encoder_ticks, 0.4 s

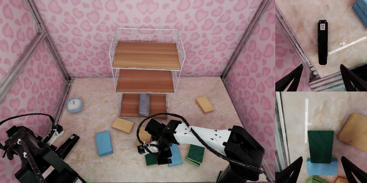R joints 54 97 62 -50 -6 -45, 169 -43 56, -4 14 -99, 99 16 -2, 93. L joints 54 78 52 -60 14 81, 170 467 97, 24 -8 -97, -45 -89 -4, 94. Camera -111 55 885, 64 0 -77, 0 -100 -1
2658,3149,2750,1485,1978,1536,93,2662,2933,2636,1369,2213,2967,94

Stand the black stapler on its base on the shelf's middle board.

2666,3115,2731,1506,1959,1555,94,2688,2947,2648,1351,2236,2991,94
